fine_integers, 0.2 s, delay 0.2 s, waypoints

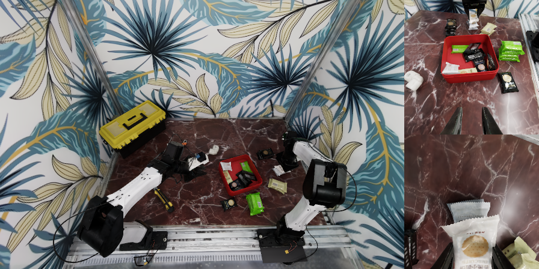R 322 -403 60, 5 -20 -98, -96 -29 2, 40. L 251 42 173, 12 -83 -55, -99 -16 2, 22. Camera -109 70 895, 62 -3 -78, -2 -100 2
32195,-40344,6030,24081,-17793,2390,4018,25102,4231,17286,17712,-14909,9406,2206

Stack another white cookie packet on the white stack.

32520,-40666,6388,24046,-17864,2618,3804,25120,4199,17298,17837,-14919,9487,2230
